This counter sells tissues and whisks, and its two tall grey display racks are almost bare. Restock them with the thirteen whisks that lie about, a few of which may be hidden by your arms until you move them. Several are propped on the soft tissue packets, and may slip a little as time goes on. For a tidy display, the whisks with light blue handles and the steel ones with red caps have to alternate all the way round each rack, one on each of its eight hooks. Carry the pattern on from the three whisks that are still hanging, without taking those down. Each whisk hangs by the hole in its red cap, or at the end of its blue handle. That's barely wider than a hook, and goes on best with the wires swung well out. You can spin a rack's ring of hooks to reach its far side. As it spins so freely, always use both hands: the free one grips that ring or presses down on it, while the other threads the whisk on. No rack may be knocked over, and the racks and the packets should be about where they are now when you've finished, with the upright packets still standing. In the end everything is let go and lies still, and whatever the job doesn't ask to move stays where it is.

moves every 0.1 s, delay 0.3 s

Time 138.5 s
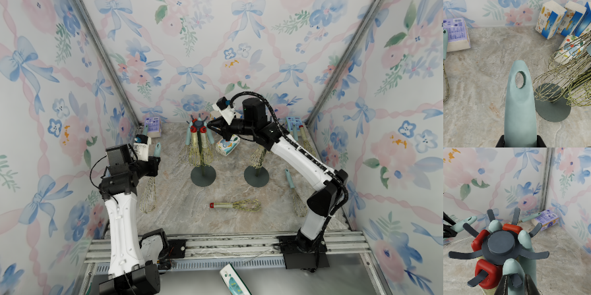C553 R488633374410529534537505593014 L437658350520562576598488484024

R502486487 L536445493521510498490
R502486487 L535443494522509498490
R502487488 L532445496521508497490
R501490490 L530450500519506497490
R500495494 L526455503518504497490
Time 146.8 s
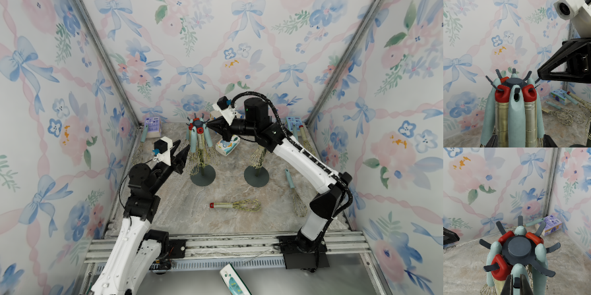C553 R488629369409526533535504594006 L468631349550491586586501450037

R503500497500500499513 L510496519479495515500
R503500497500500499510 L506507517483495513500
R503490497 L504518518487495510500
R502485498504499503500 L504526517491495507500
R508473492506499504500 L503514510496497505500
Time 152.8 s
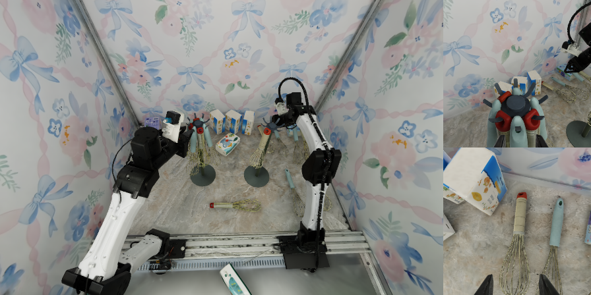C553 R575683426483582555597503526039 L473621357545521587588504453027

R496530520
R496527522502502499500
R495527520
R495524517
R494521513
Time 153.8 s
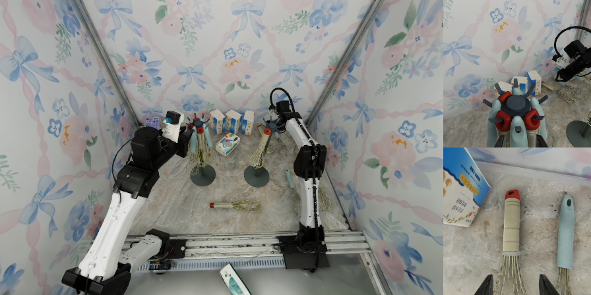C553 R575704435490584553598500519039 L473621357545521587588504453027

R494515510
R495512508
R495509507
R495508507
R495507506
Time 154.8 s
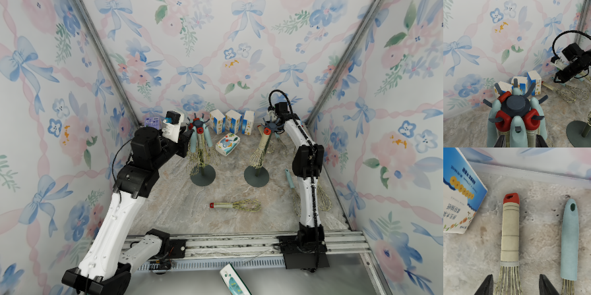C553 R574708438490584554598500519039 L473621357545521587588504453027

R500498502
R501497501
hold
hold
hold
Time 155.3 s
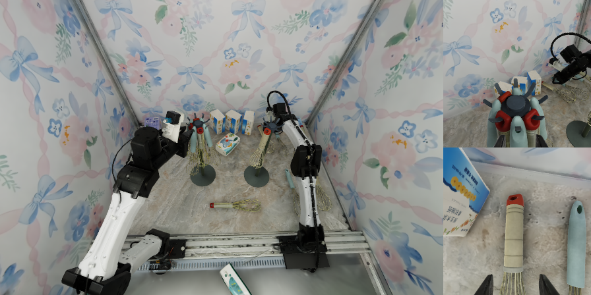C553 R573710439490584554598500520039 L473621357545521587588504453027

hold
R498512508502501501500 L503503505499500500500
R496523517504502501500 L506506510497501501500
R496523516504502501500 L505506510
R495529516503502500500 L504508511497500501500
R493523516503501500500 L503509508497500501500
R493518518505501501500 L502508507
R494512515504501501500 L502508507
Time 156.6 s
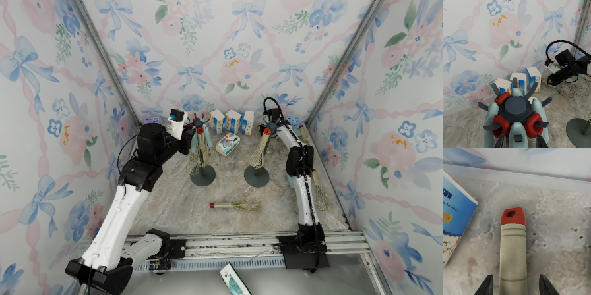C553 R571723447490581558599500516039 L474625361545525585588503452027

R497510503 L500503502
R497510504 L500502502
R497511503 L500502502
R497509503 L500502502
R497506501 L500502502
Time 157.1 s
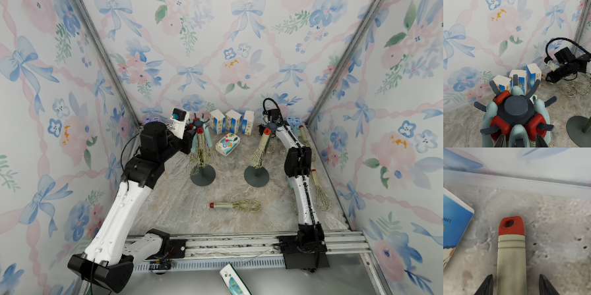C553 R571725450490580560599500516039 L475627363545528585588503452027

R497504499 L500502502
R497503498
R497503498
R497503498
R497503498
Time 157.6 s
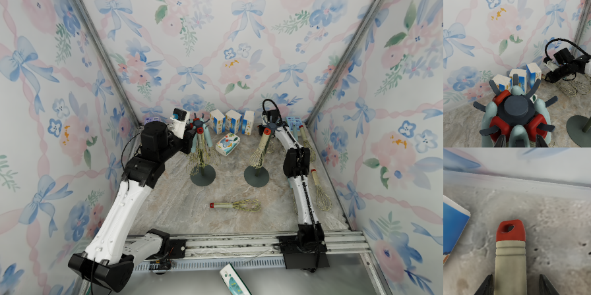C553 R571727451490579560599500516039 L475627364545528585588503452027

R499503498
R500503498
R501502499
R501502499
R501502499
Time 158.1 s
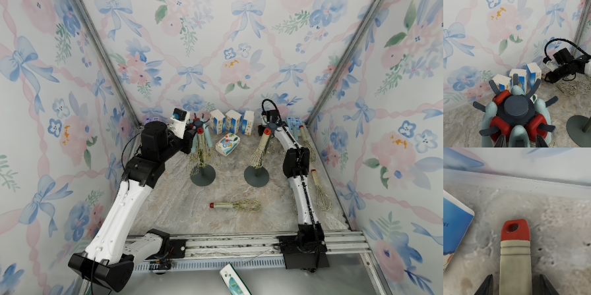C553 R570727451490579560599500516039 L475627364545528585588503452027

hold
hold
hold
R501500500500500500460
R501501500500500500460
R501500500500500500475
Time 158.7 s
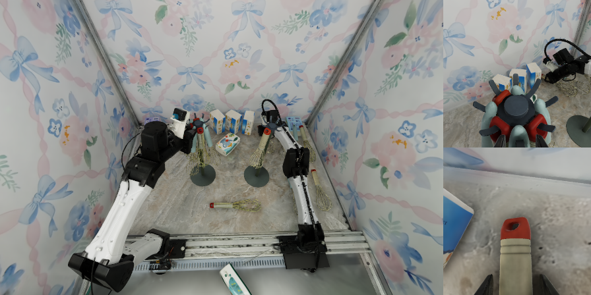C553 R570727450490580559599500516039 L475627364545528585588502452027

R501500500500500500475
R501501500500500500475
R500485501503500500490 L498501502500499500487
R500470502505500500490 L496502503500498500487
R500468502505500500490 L496502503499498500493
R501456494504500500490 L495502504
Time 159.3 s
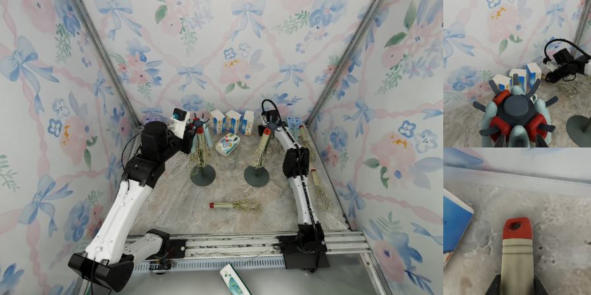C553 R570728450490580559599500516026 L475627364545528585588502452024

R502444487504500500490 L493503505499498500500
R503432481503500500490 L492502505
R502432489506500501490 L493501503500498500500
R502429488507499501490 L493500504500497501500
R504433482506499501490 L494500505
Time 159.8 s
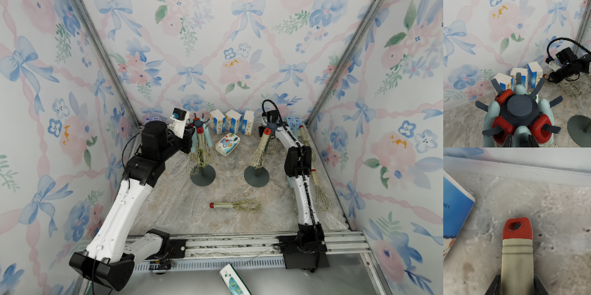C553 R570726446491582557599500516026 L474628365544529585588502453014

R505436475504498502490 L493500506
R504442482505498502490 L493500505
R505441480507497503490 L494500504500498500500
R508443476507496504490 L494499505
R511444470507495505490 L493499506500497501500
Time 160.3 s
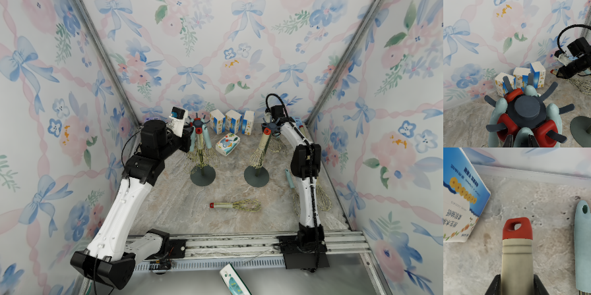C553 R571711439491582556599500516026 L473628366543530585589502455014

R509444481509495504490 L494499506
R509443481512494505490 L494500506500497501505
R508444478513492506490 L494500506500498500505
R510447470512491508490 L493499507
R508449479512493507490 L493499506
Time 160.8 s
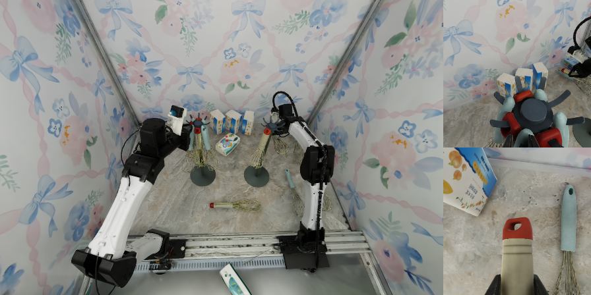C553 R575700428486582556598504518026 L472628367542530586590502456015

R508446481514492507490 L495499504
R506447477514491507490 L497500502
R506449469512490508490 L498499501
R505452476512491506490 L498499501
R503452474513491507490 L498499501
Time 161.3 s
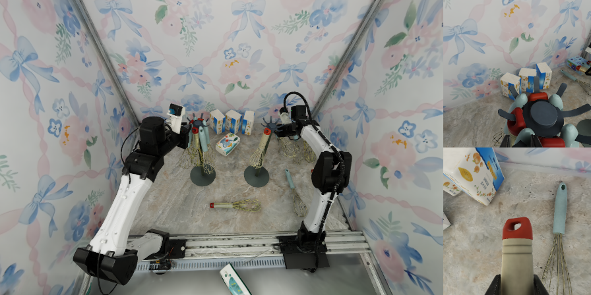C553 R580691417477578559597510524026 L470628369540530587591502458019

R501456468512490507490 L498499500
R502459461511489509490
R502460470511490507490
R499461468512489507490 L500495496502500500500
R495465462512488508490 L499490492503500500500
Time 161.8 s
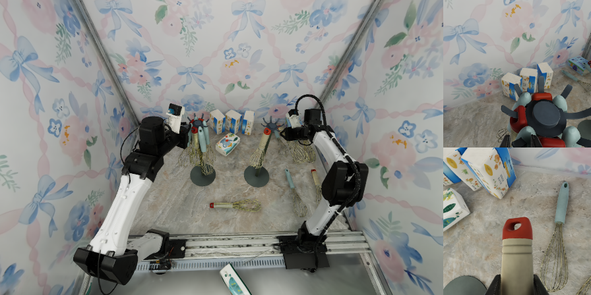C553 R584682406467572561594517531026 L470628369539530587591502459019

R494468454511487509490 L497486488504500499500
R495467464511489508490 L497486488504500499500
R492468464512489508490 L497483486505500499500
R489473460512488509490 L497483485505500499500
R489477452511487510490 L497483485505500499500
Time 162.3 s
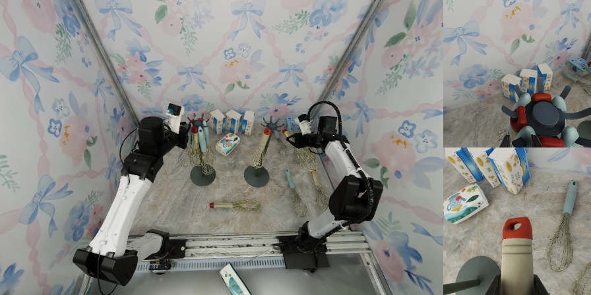C553 R587676392456565563589523539026 L470626368539528587591502458019

R491475463511488508490 L497486487505500499500
R488475462512488508490 L498491490503500500500
R484480458512487509490 L499495494
R483485449511486510490 L499498496
R485483459510488509490 L499499496
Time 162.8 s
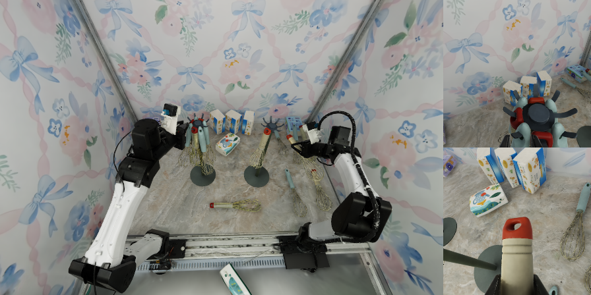C553 R587672380447557563584528546026 L469621365540523589591503459019

R483482460511488509490 L501499495500502500508
R480486457511487510490 L503500494500504500508
R478489450510487511490 L505501494500506501500
R480487459510488509490 L504502494500505501500
R474483461510488510490 L506503494500508501500
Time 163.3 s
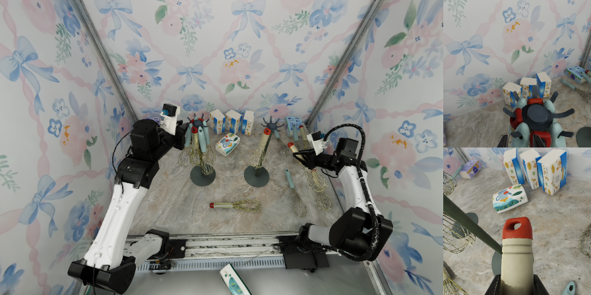C553 R585670365435546561576531557026 L469620364540522589591503458024

R469481460510488511490 L508504492499510501500
R465481455510487512490 L510505491499513502500
R472481464509490511490 L510505492499511502500
R468478471508490511490 L511506492499511502500
R462476476507491511490 L511507492498512502500
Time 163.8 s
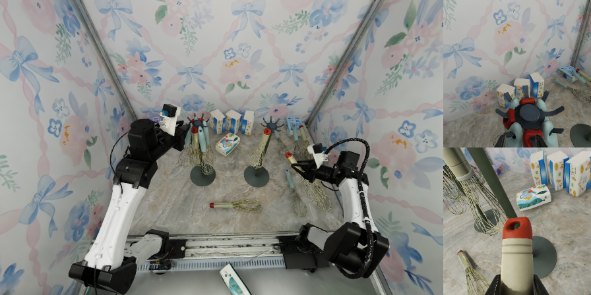C553 R578670351426536557567533567026 L470620362547521586587503451026

R455472477508490511490 L511508492498513502500
R465472483507493510490 L509509494497510502500
R469470493505495509490 L509509495497509501500
R468470500504497508490 L508509495497508501500
R462470502503497507490 L507509496497508501500
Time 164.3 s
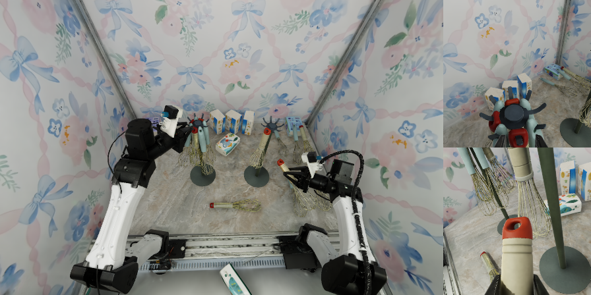C553 R567666341418527551558533575026 L473619360556520580581505442026

R473473503504500505490 L506509497497507502500
R476469509505503504490 L504509499497505502500
R474468513506504503490 L503508499497503501500
R467464513507502503490 L502507499497502501500
R476464513508503503490 L501507500497501501500
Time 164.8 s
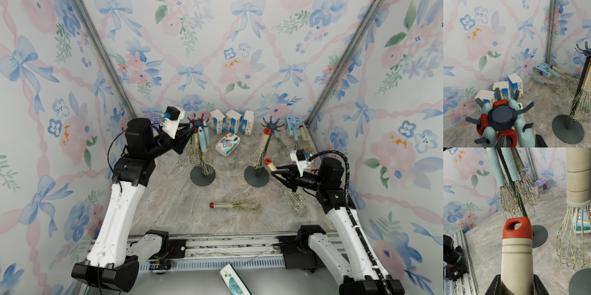C553 R551659338412519543547536580026 L475620358564521574575505434026

R478460516509505504490 L501507500497501501500
R476458516509505504490 L500507500
R469453515510503504490 L500505500
R477456512510503504490 L500503500
R478457514510504505490
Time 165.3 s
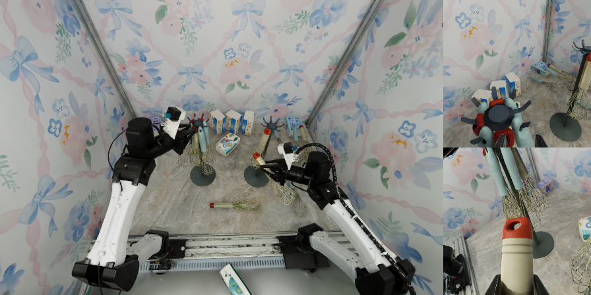C553 R539655342412521542547539579026 L476621358565522573574504432026

R476457514509503505490
R468453514509502505490
R476456511509502506490
R477455511509502506490
R475455512509502506490
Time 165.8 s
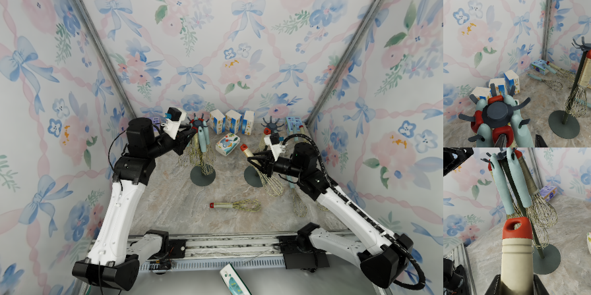C553 R526648347412521542547538580026 L476622358565523572573504432026

R468453513509501506490
R475458509508501506490
R477462509508501506490
R478464509508502507490
R476464509508501507490
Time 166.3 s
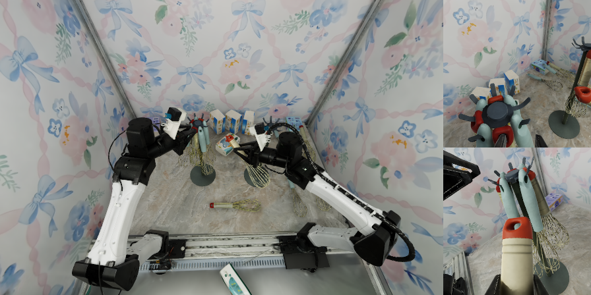C553 R513641352411520541546536581026 L476622358565523572573504432026

R479466508508501507490
R485466506508501507490
R488467504508501507490
R490469502508501507490
R491471502507500507490
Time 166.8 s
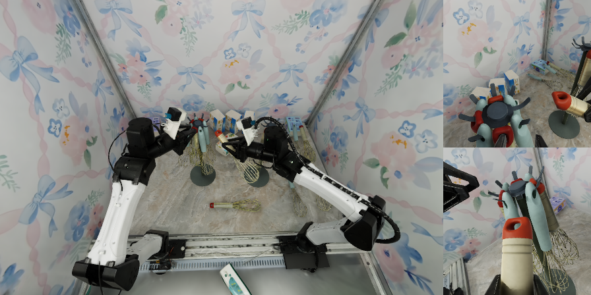C553 R503639356411520542546536581026 L476622358565523572573504432026

R493472502507500507490
R493471502507500507490
R493471501508500507490
R492470500508500507490
R495469499508500507490
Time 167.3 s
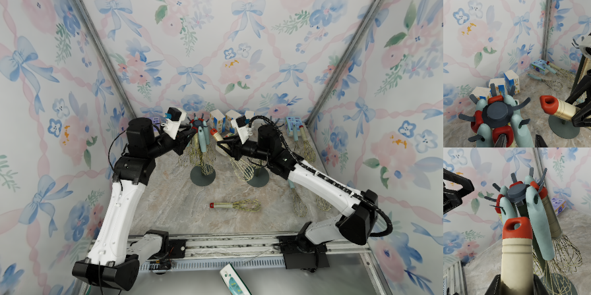C553 R499640358412520542547536581026 L476622358565523572573504432026

R497468498508500507490
R499467498508500508490
R500467498508500508490
R500467497508500507490
R500469497507499507490
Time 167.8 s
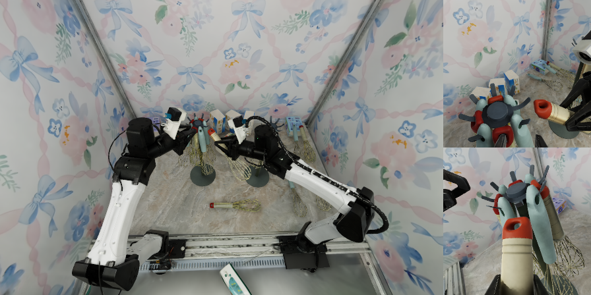C553 R497641359412521542547536581026 L476622358565523572573504432026

R500472497506499506490
R501478497505499505490
R501487497503500503490
R502494497
R502496497
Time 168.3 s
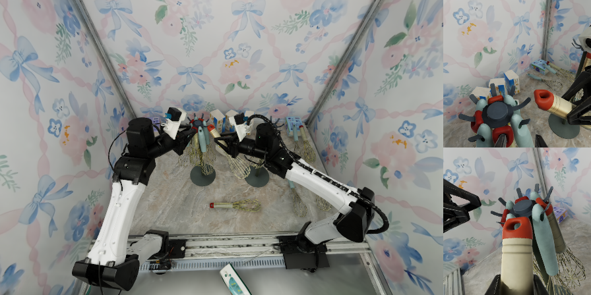C553 R496635359411514543546534582026 L476622358565523572573504432026

R502497497
R502499498
hold
R500504500
R500505501
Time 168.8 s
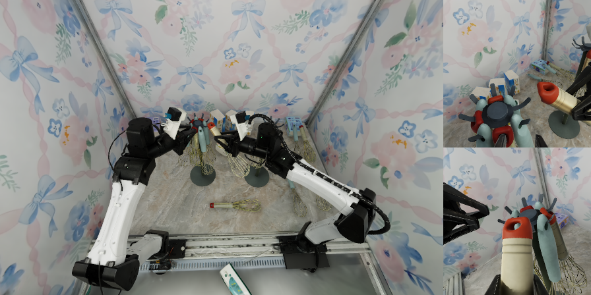C553 R496632358411511543545533583026 L476622358565523572573504432026

R500504501
R500504501
R500504501
R500504501
R500504501
R500504501 L497503504499499500500
R500504501 L494505507498497500500
R500504501 L494509511497497501500
R500504501 L496513513496498501500
R500504501 L498515514495498501500
R500504500 L498514513495499501500
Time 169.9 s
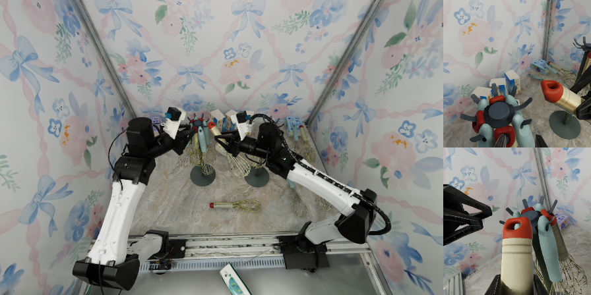C553 R497632358411511544544533583026 L476622359565523572574503433026

R500504500 L498510510497499501500
R500503501 L497506506
R500503500 L498502502
R500501501 L498501501
R499501501 L498501501
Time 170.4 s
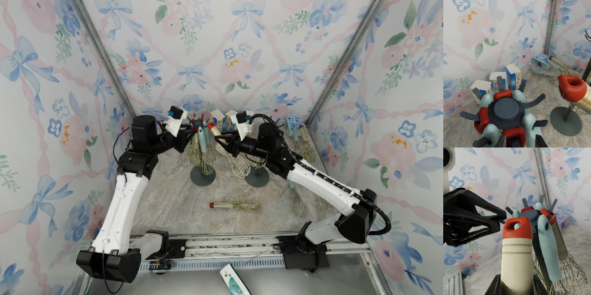C553 R497632358411511543545533583026 L475627363564528571574500433026

R500500501 L498501501
L498501501
L496501502500498500487
L494501504499498500487
L492501505499497500493
L492500506
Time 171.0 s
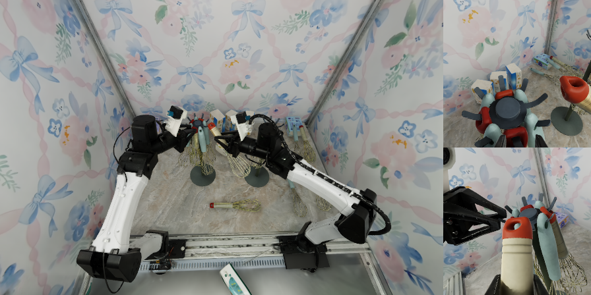C553 R497633358411512543545533583026 L475627364564528572575500433024

L493500506499497500500
L493499507
L496497505
L498496503
L500494500
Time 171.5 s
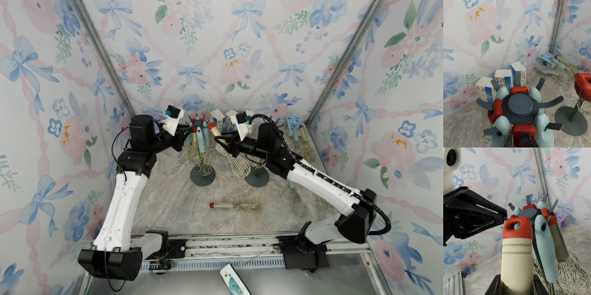C553 R497633358411512543545533583026 L472628365561529574577500436014

L500493499
L500493499
L500493499
L500494499501500500487
L500496499501500500487
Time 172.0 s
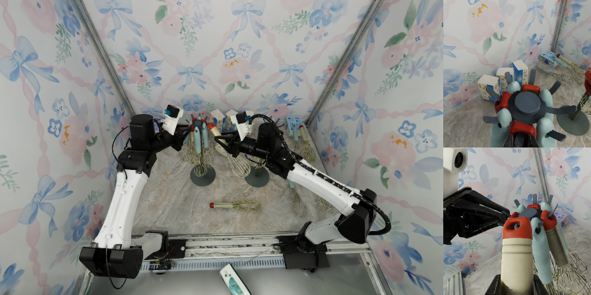C553 R497633358411512543545533583026 L471629367560530574578499437014

L502498498500501500495
L502498498500501500495
L502498499500501500495
L502499499
L502500499
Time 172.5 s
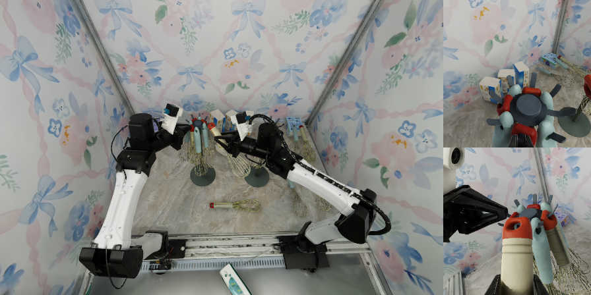C553 R497633358411512543545533583026 L471628367560529575578500437006

L502500499
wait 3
R493501495500498500490
R487502491500496499490
R487502491500496499490
R489500493500497500490
R495499497
R496499500500499500490
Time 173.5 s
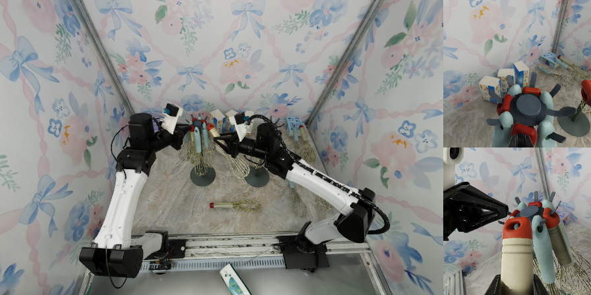C553 R495634357410513542544534583026 L471628367560529574578499437006

R495501502
R494503503500499499490
R494504503
R495501502500500500490
R496501503
